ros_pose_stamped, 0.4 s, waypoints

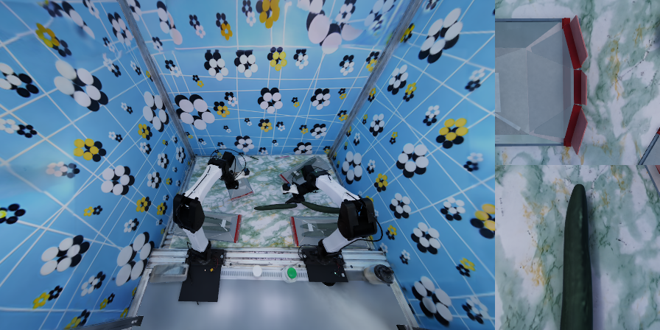R 274 -147 139, -4 68 -73, 100 7 2, 55. L 337 147 174, 11 -28 -95, -93 -36 0, 31. Camera -135 45 915, 65 3 -76, 1 -100 -4
right_pose: {position: {x: 0.2736, y: -0.1471, z: 0.1389}, orientation: {x: -0.631, y: -0.684, z: -0.254, w: 0.263}}
right_gripper: {position: 0.0555}
left_pose: {position: {x: 0.3371, y: 0.1469, z: 0.1737}, orientation: {x: 0.815, y: -0.559, z: 0.125, w: 0.086}}
left_gripper: {position: 0.0308}

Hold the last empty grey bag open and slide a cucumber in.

right_pose: {position: {x: 0.2889, y: -0.1355, z: 0.1143}, orientation: {x: -0.631, y: -0.685, z: -0.255, w: 0.260}}
right_gripper: {position: 0.0558}
left_pose: {position: {x: 0.3582, y: 0.1298, z: 0.1426}, orientation: {x: 0.815, y: -0.559, z: 0.127, w: 0.087}}
left_gripper: {position: 0.0259}
